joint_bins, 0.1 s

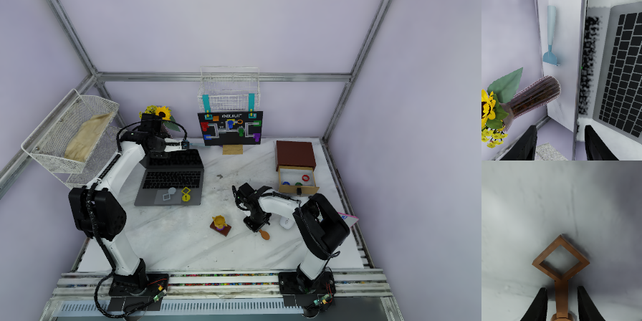R joints 39 97 55 -48 1 -4, 213 -131 13, 0 -1 -100, 68 -73 1, 28. L joints -8 105 101 -48 -5 84, 486 254 216, 61 0 -79, -79 0 -61, 43. Camera -130 -54 881, 63 -1 -78, -1 -100 1

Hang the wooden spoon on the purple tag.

128 126 130 124 128 128 78 128 128 128 128 128 128 122
